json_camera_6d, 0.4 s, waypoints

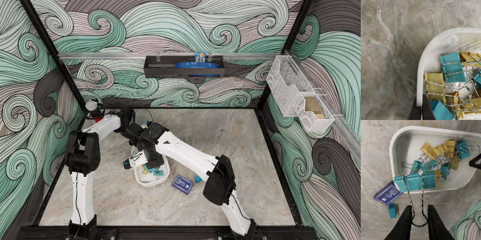R -116 175 791, -10 50 86, -37 -82 43, 19. L -198 123 1008, 48 55 68, 32 61 -72, 3. Camera 893, 0 -66 -75
{"right": {"position": [-0.116, 0.175, 0.791], "rotation": [-0.925, 0.275, -0.263, -0.367, -0.824, 0.432], "gripper": 0.019}, "left": {"position": [-0.198, 0.123, 1.008], "rotation": [0.814, -0.569, -0.118, 0.323, 0.613, -0.721], "gripper": 0.003}}

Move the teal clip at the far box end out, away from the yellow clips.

{"right": {"position": [-0.050, 0.171, 0.770], "rotation": [-0.967, 0.142, -0.210, -0.230, -0.841, 0.489], "gripper": 0.000}, "left": {"position": [-0.198, 0.123, 1.008], "rotation": [0.815, -0.568, -0.119, 0.322, 0.613, -0.722], "gripper": 0.000}}
